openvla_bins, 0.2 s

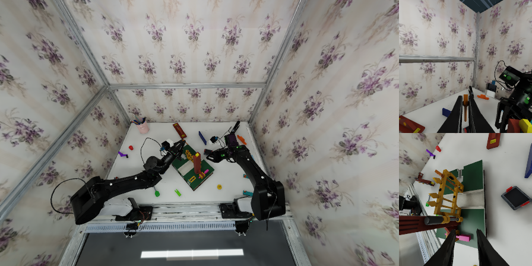R 65 152 809, -70 27 66, 63 -18 75, 30. L -91 48 697, 62 -75 24, 76 48 -45, 8. Camera 883, 0 -65 -76

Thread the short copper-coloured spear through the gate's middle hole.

128 128 128 128 128 128 92 142 166 172 102 112 156 0
